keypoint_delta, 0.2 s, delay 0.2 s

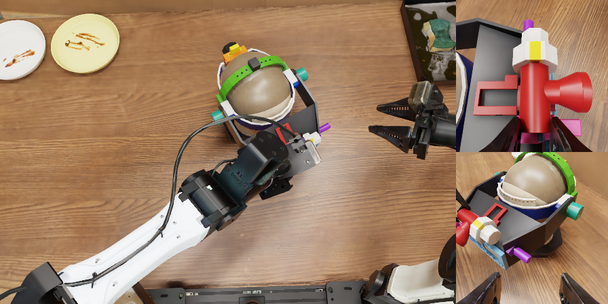R 263 658 289, -86 37 36, 39 0 92, 42. L 89 704 235, 52 67 53, 46 31 -83, 22. Camera 888, -3 94 33, 100 3 0

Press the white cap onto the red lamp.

R500500500498500495502500504 L499499502489494518509508482
